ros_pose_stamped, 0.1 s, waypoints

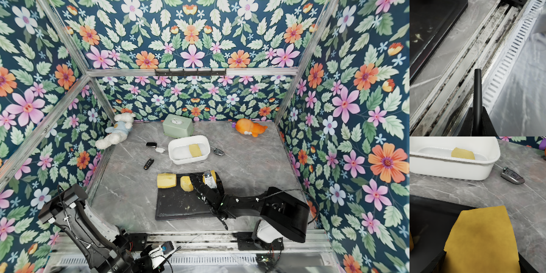R 254 -88 60, 82 11 -55, 22 -97 13, 64. L -58 85 92, 33 -58 -74, -87 -50 1, 9. Camera -112 -63 889, 63 0 -78, -1 -100 -1
right_pose: {position: {x: 0.2539, y: -0.0880, z: 0.0600}, orientation: {x: 0.872, y: 0.130, z: 0.472, w: 0.007}}
right_gripper: {position: 0.0644}
left_pose: {position: {x: -0.0576, y: 0.0851, z: 0.0915}, orientation: {x: 0.809, y: -0.466, z: 0.309, w: 0.182}}
left_gripper: {position: 0.0092}

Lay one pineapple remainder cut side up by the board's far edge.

right_pose: {position: {x: 0.2686, y: -0.0814, z: 0.0616}, orientation: {x: 0.819, y: 0.019, z: 0.571, w: -0.046}}
right_gripper: {position: 0.0625}
left_pose: {position: {x: -0.0576, y: 0.0851, z: 0.0915}, orientation: {x: 0.809, y: -0.464, z: 0.312, w: 0.183}}
left_gripper: {position: 0.0005}
